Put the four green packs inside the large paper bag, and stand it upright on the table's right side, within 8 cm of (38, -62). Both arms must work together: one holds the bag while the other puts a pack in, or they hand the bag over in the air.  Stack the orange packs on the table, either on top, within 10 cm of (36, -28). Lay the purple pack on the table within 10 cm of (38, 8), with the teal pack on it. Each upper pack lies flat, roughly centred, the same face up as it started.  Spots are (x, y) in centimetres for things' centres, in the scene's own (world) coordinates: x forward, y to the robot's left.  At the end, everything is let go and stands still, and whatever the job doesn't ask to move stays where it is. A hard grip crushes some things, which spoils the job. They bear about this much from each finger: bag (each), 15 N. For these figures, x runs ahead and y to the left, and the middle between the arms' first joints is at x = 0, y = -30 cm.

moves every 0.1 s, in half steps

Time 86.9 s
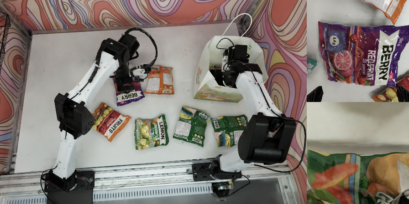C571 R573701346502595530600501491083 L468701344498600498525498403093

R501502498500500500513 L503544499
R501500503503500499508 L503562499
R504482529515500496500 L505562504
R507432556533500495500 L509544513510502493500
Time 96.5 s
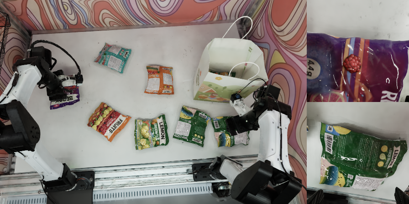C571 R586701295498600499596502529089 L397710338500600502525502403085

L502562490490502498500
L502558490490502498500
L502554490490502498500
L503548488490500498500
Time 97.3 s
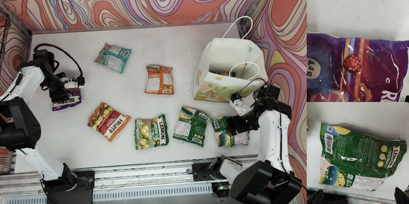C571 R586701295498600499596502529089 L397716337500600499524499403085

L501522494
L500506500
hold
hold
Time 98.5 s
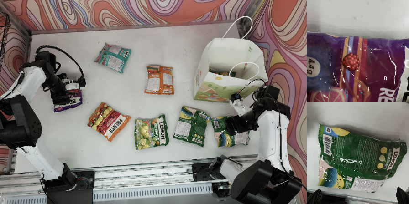C571 R586703295499600500596501529093 L397718337500600498524498403093

R501574498
R503570503 L501468498
R506564507 L501438498
R506548507 L500432500
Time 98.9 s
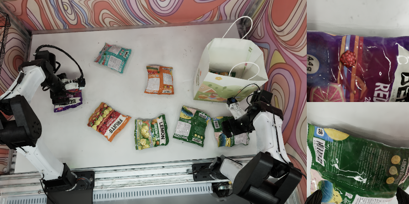C571 R585712294498600499596502529093 L397716336500600496524496403093

R505542504 L502412505
R504540502 L504402502
R501536498 L503412499
R502532496 L524422511504490495500
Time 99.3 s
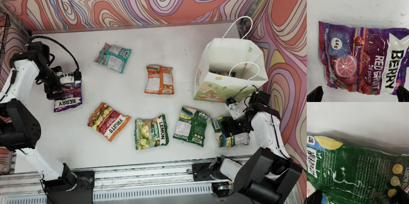C571 R586716295499600500596501529093 L397704339500600499525499403093

R500528496 L543434522504480491500
R500524496 L544448525503478488500
R499522493 L557472538504472486500
R499520493 L565502541501466483500
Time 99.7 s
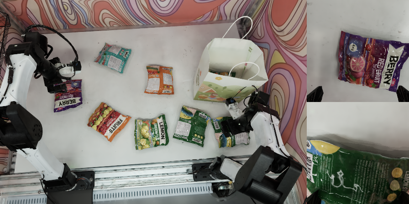C571 R586717296499600501596500529093 L402695344505600505534503406093

R498518490 L559518539499468484500
R498518490 L564520547501464483500
R498518490 L565512559506460483500
R498516490 L556506559507464485500
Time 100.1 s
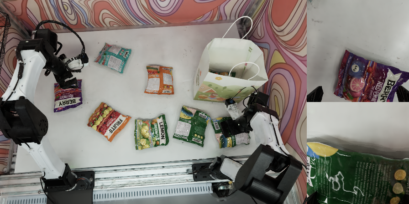C571 R586718295499600500596501529093 L411697350511599506549500413093

R501508494497498501496 L562508566509464485500
L566512568510460483500
L557512562511464485500
L562512566513464486500
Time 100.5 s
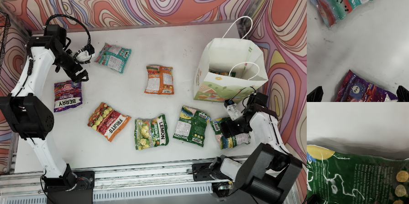C571 R586719295499600499595502531090 L419698357516598511562499421093

L565510574515460487500
L558508571515466487500
R500498500 L562510575517464488500
L563510578517460486500
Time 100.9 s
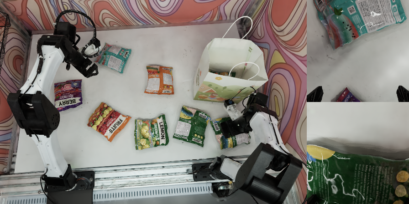C571 R586719295498600499595502531090 L428699364519596519574499432093

L555508572517464488500
R500498500500502500495 L559508576518462489500
R500496500500502500495 L561506581520460490500
L552506577519464491500
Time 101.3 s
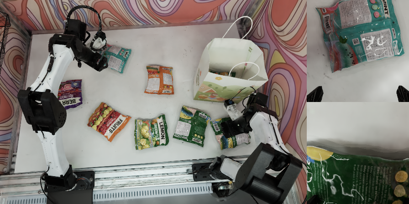C571 R586719295499600499595502531086 L437701372521594527583498445093

L554506578521462492500
R500496500 L553508580521458492500
R500496500 L544504576520462494500
R500496500 L529504560517472497500
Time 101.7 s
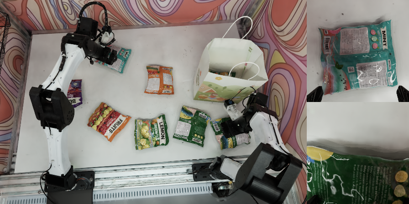C571 R586719295498600499595502531085 L446702380520591536591497458093

R500496500 L512502541513482500500
R500494500500500500495 L499500530510486502500
R501494503500500500495 L500498529510490502500
R501494503503500499495 L499498526510492502500
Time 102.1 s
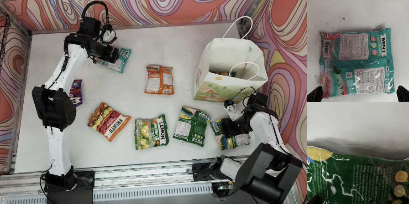C571 R585719294498600498595503531082 L447702381519591538592496462093

R502496505 L499502526509494504500
R502496505503500499495 L497504521507496503500
R502496505 L498504514505498503500
R501466498503500499508 L501500507
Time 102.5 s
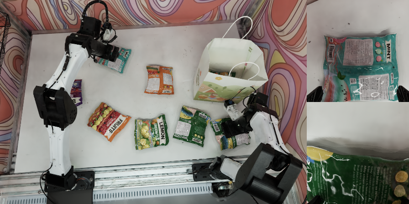C571 R585718294498600498595503530080 L446702384517590541593499464093

R502438492 L501498503
R501428487
R497422479
R490426469495498502500 L502500496
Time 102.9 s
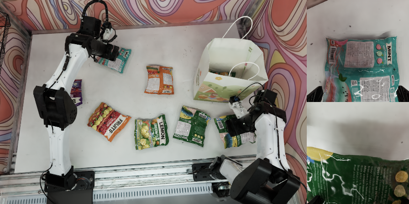C571 R587706295500600503596499529080 L446702385517589542593499464093

R489432466494496504500 L503500495
R490426473500498504500 L503500495
R490422478505500504500 L502502496
R489414482511502505500 L502502496
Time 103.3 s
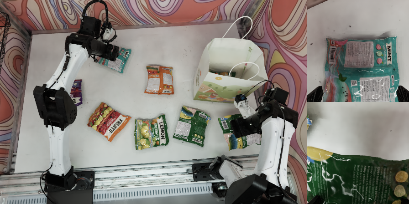C571 R587693292501600505596497527080 L446702385517589542593499464093

R488440488508500506500 L502500496
R485442491512500508500 L500500496
R484438497517500510500
R487420505527504508500
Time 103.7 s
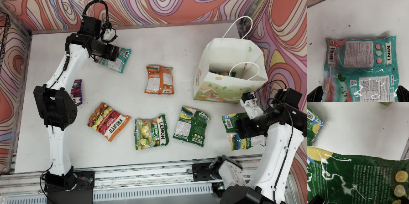C571 R587682291501599512597497523080 L446702385517589542593499464093

R488430508525502507500
R485430508526500506500
R485430508525500507500
R488416512531502505500
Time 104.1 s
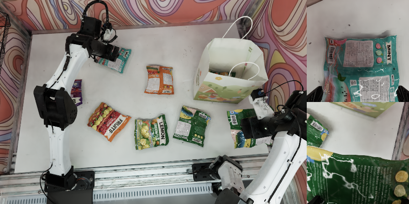C571 R586670291501597525598494518080 L446703384517589542593499464093

R489432515527500504500
R487432514530498503500
R488430516532498502500
R492418518536500499500 L500496500
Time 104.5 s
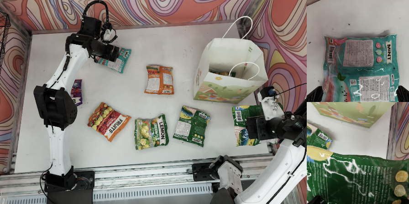C571 R586659291503593537599492513080 L446703384517590541593499464093

R492408523543500493500 L500496500
R492406523544498492500 L499496502
R494418523541498493500 L499494502
R494416526539498492500 L501494503
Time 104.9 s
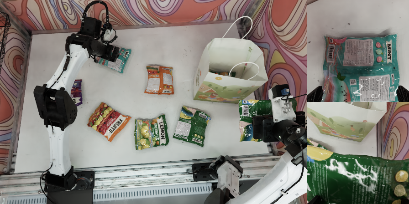C571 R585645291509584554598484507080 L446703384517590541593499464093

R494410528541498493500 L501494503
R497406530541498493500 L501494503
R496408547540500494500 L501494503
R493412563538500498500 L501494503
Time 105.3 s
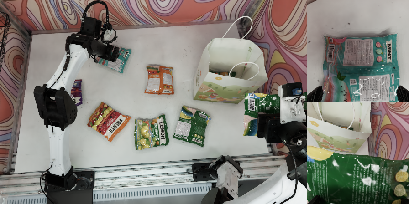C571 R583632293514574566598479503080 L446703384517590541593499464093

R492414578539502501500 L501494503
R508430568531506499500 L501494503
R516442580528512502500 L501494503
R513448594523514502500 L501494503
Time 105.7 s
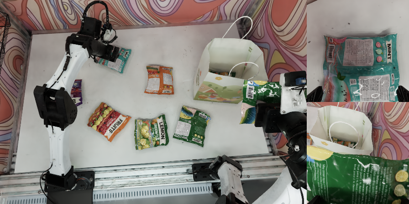C571 R579625300510568573598482503080 L446703384517590541593499464093

R505446613524512505500 L501494503
R514448599523514502500 L501494503
R518448599525518503500
R510446602527516504500
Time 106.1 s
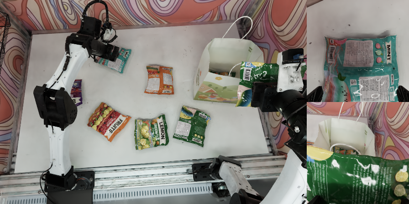C571 R578623312509568573599487500080 L446702384517589542593499464093

R499444612528512506500
R499446597529510505500
R498446598528512506500
R495444601528512506500
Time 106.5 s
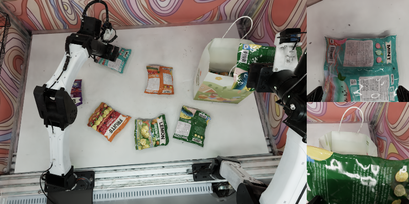C571 R577622324509567574600491496080 L446702384517589541593499464093

R491438610530510507500
R493446600528508506500
R495452591526508506500
R494450579524506505500
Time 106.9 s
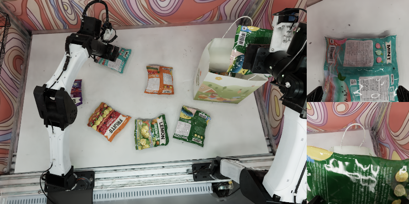C571 R575619335509566575600495493080 L446702384517589541593499464093

R492448574527504504500
R492452569525504503500
R494460561522504504500
R493458558522504501500
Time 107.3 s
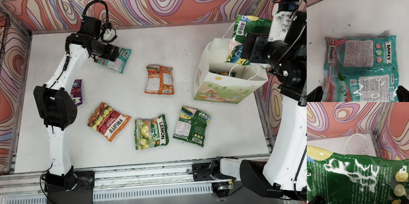C571 R574617341508564576600498491080 L446702384517589541593499464093

R494460555522502501500
R494462550522502501500
R495464548522502501500
R494462550522502501500
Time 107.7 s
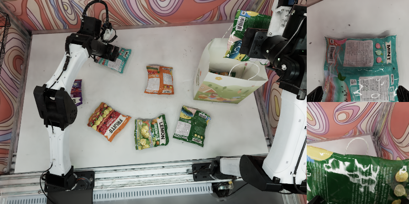C571 R574617343508564577599500489080 L446702384517589541593499464093

R493460548522500499500
R495462544521500499500
R496464538521500499500
R497464534521500499500
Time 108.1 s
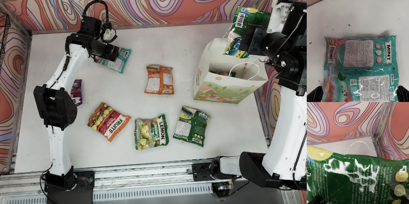C571 R573616345508563577599501489080 L446702384517589541593499464093

R496466533519500498500
R496466533519500498500
R496468531519500498500
R500474524516500499500
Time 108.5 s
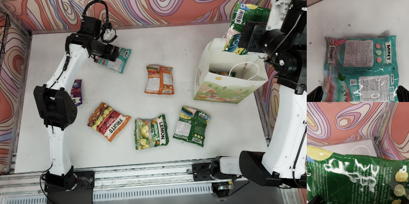C571 R573614348508560580599500489080 L446702384517589542593499464093

R502478519513500500500
R501486512509500500500
R501494507
hold
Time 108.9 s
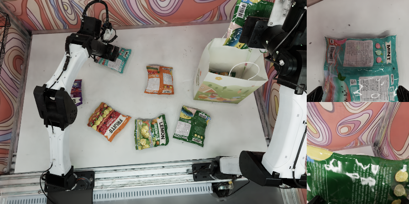C571 R573611350509555583599501489080 L446702384517589541593499464093

R500506500
R501506498
R500504496
R500500496
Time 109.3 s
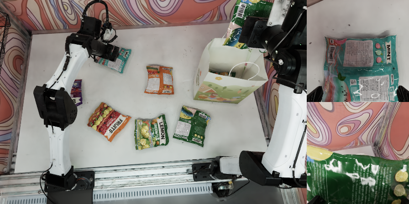C571 R573612350509556583599501489080 L446702384517589542593499464093

R500500496
R500500496
R500500496
R500500496
R500500496
R500532496493500501500 L506514507
R501562494487500500500 L512526512
R500572496484500501500 L517534517
R500568500488500501500 L513556515
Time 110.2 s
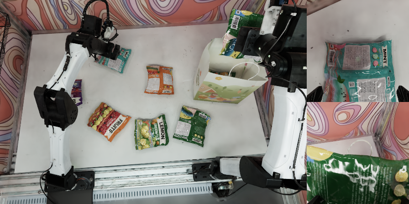C571 R573623349508564576599500489080 L448700386518588544593500463093

R501564503490500502500 L507578510493498501500
R502558501493500501500 L499590506491496500500
R501558503492500503500 L497592505493496501500
R498562504492500503500 L498594504493498501500
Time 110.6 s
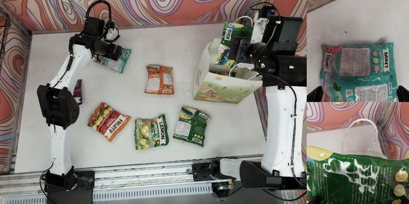C571 R573636348508571570599500489080 L449704387518588544593500463093

R498556504492500503500 L498590504493498501500
R498562504487500505500 L498588504493498501500
R499564506482500505500 L499588502493498501500
R498546508487500505500 L498580499493498501500
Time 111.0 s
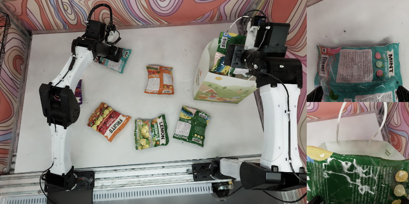C571 R573646347507576564599500489080 L449709388518588545593500463093

R499562511478500505500 L496574498490498502500
R501578512469500505500 L497568497490498502500
R500596509462500506500 L497564497493498501500
R500604504457502507500 L496556498493498501500
